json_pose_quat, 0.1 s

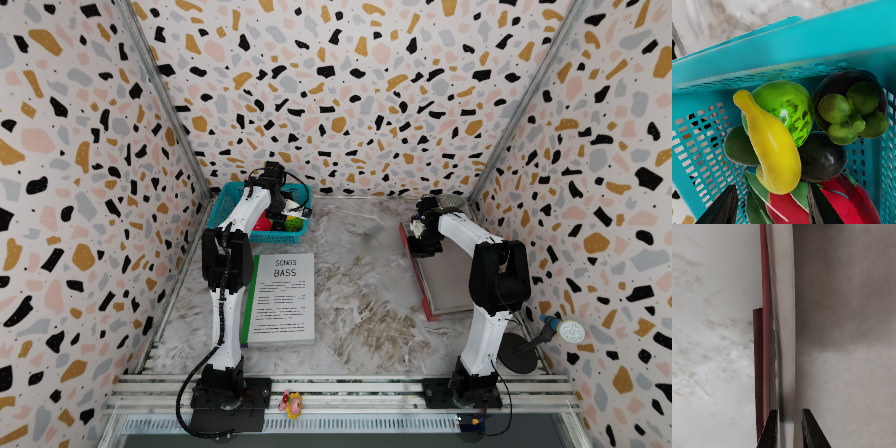R 407 -253 61, 15 1 -99, 10 -100 0, 17. L 547 216 121, 44 -12 -89, -86 24 -46, 45. Camera -136 54 862, 65 -2 -76, 0 -100 2
{"right": {"position": [0.407, -0.253, 0.061], "rotation": [0.003, -0.996, -0.048, -0.077], "gripper": 0.017}, "left": {"position": [0.547, 0.216, 0.121], "rotation": [0.144, -0.588, 0.774, -0.185], "gripper": 0.045}}

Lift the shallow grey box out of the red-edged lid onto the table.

{"right": {"position": [0.407, -0.252, 0.046], "rotation": [0.004, -0.996, -0.048, -0.077]}, "left": {"position": [0.545, 0.217, 0.155], "rotation": [0.159, -0.585, 0.769, -0.202], "gripper": 0.046}}
